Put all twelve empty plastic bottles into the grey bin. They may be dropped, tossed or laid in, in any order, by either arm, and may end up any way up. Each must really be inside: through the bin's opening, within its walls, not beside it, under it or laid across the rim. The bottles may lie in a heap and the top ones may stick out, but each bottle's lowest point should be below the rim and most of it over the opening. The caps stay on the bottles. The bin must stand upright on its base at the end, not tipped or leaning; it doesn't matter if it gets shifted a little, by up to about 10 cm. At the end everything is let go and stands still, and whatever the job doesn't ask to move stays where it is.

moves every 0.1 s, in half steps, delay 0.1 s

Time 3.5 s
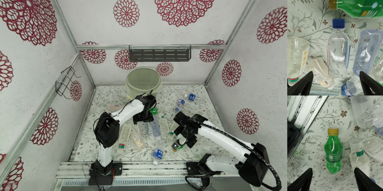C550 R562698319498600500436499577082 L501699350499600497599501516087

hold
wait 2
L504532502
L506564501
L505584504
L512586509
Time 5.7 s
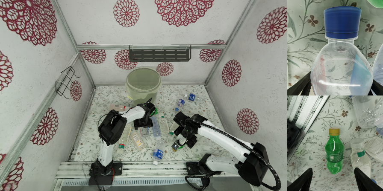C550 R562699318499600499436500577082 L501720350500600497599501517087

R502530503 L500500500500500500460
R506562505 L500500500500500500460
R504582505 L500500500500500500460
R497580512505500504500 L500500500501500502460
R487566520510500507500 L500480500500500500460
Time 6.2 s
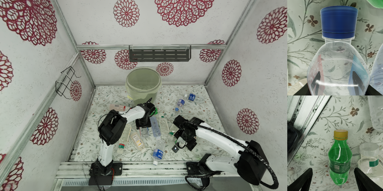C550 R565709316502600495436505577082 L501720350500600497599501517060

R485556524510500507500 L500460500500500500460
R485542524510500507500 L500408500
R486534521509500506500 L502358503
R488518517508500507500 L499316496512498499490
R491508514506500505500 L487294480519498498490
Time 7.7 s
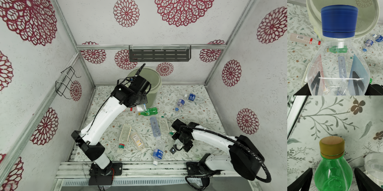C550 R563720318498600499436500577082 L495641365512580559598480506060

L500372670573528507490
L509384678575530506490
L516406684578534507490
L522414686583534507490
L527434675582534506490
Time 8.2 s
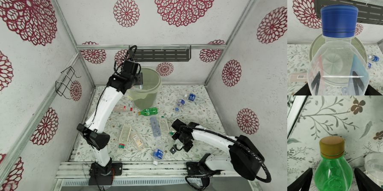C550 R563720318499600499436500577082 L491629398518556581598485488060

L530452663580530507490
L532468639574526505490
L529474618568522504490
L527478590560518500490
L523484570552514499490
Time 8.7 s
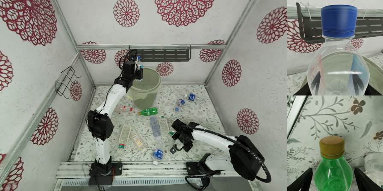C550 R563720318499600499436500577082 L494638427527534590596496472060

L519484546543510498490
L516482531535508496490
L509466516530506497490
L506450508526504498490
L504444505523502498535
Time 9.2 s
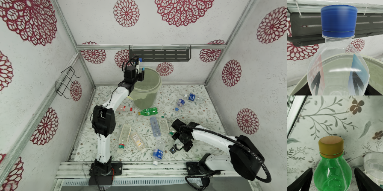C550 R563720319498600500436499577082 L497646435532524592595499468060

L502448503520502497535
L502452503519502498529
L501454502519502498500
L501460502516502498500
L500468500512502499500
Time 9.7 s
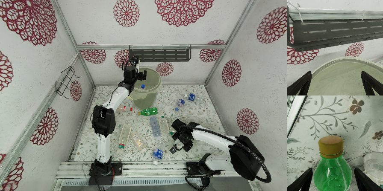C550 R563720319498600500436499577082 L497642435532518593594500467093

L500478500507502500500
L499486498
L499490498
L499492498
L499492498
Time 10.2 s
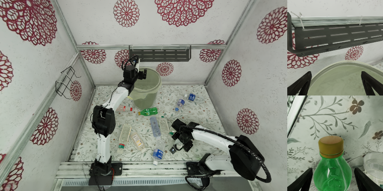C550 R563720319498600500436499577082 L497641436533515593594501466093

L499494498
L499494498
L499494498
L499494498
hold
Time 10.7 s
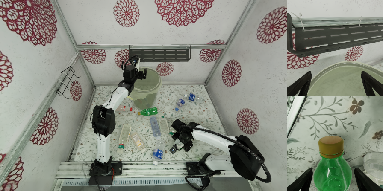C550 R563720319498600500436499577082 L497640436533515593594501466093

hold
hold
hold
R500500500500500500460 L496488485
R500500500500500500460 L491474472499498498500
R500500500500500500460 L468450431495504506500
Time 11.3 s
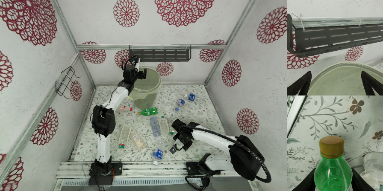C550 R563720319498600500436499577060 L497640435533515593594501466093

R500500500500500500460 L446430395491510514500
R500480500500500500460 L416450375479524536493
R500460500500500500460 L399482373471536554493
R502408499 L399550389457546570495
R507366492 L410602400448552577500
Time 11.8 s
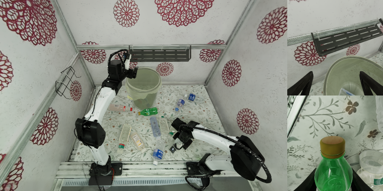C550 R562714320497600501436498577058 L477622415538526589589518457087

R503336498498506504490 L423640408441558582500
R506332498495512506490 L426658408440562583500
R495346516495522516490 L426678418438566587500
R481360534496532528490 L423702425435568589500
R462376559498538541490 L423720431432570589500
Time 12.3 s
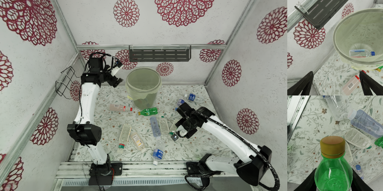C550 R558682329487599511443483580058 L459636403537562569561540431087

R448382577500544550490 L420722430432572589500
R436386588505546556490 L419714439437572585500
R426384598506546561490 L416704445440572580500
R422386606507546565490 L437702463446558568500
R417382620509548568490 L456706475449544559500
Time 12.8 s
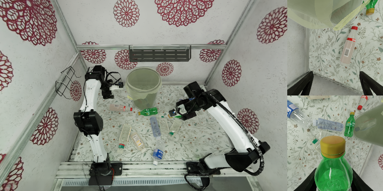C550 R549656348464590525474464590058 L444671395516594531508530405087

R415382629511548572490 L476670485463528540500
R413380633515548574490 L489628496478516524500
R412380642515548576490 L498576497490510513500
R411376647516550578490 L499546496492506506500
R409376659517550582490 L503534490491504504500
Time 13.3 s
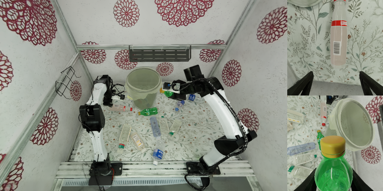C550 R536635374444569546517455588058 L439694394501599516490516402087

R409380661519550586490 L505532484487502502500
R409394669519552591490 L504534479485502504500
R407402673521554594490 L505534476484502502500
R408426667521552597490 L506534478484502502500
R416442661522550596490 L507528482488502501500
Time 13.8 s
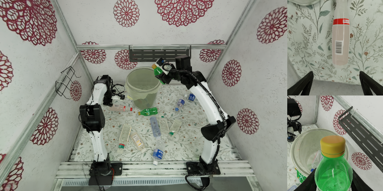C550 R522623406440539569561467572058 L438695395500599517489517402087

R432466639522542589490 L505518486491502502500
R445478619524538582490 L501506492
R459488591523528568490
R465500569523520553490
R472512546519512538490
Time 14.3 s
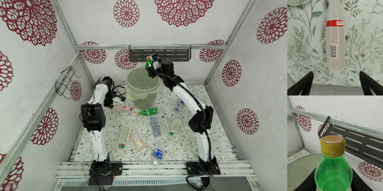C550 R511630432449512585585494552058 L439699393499599512488511401087

R476520531515506526490 L500496503
R481506514514504519490 L500496503
R482488506514502515490 L501496504
R484478499514500515537 L500496503
R484478499512500513537 L500496503
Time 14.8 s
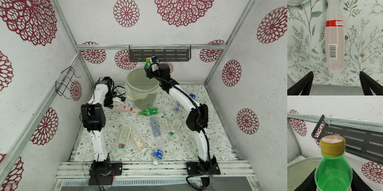C550 R510635436451507587587498549063 L439699393499599512488511401087

R484484499510500513530 L500496503
R483490498507500510500 L500496503
R486494498504500509500 L500496503
R490498500504500505500
R497502502
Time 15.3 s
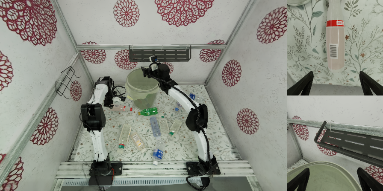C550 R508632435451501587587500549093 L439698393499599512488512401087

R501504504
R502504503
R501504502
hold
hold
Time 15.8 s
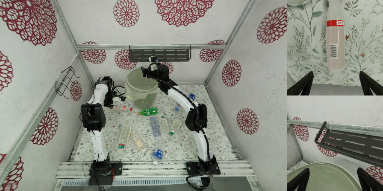C550 R508632435451500587587500549093 L439698393499599512488512401087

hold
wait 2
R509488488 L501534504502496499500
R516474478 L502568509502494499500
R536450438494500499500 L503592510499494498500
R556406395492500499500 L501598514
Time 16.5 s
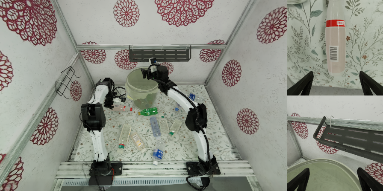C550 R508638435451505587587500549093 L439703393499599512488512401087

R578396351476504495482 L502590519
R587402329464508495482 L502582516
R584470326443512488491 L501564512
R573554335424512479500 L502552509
R566630348407514473500 L501536504
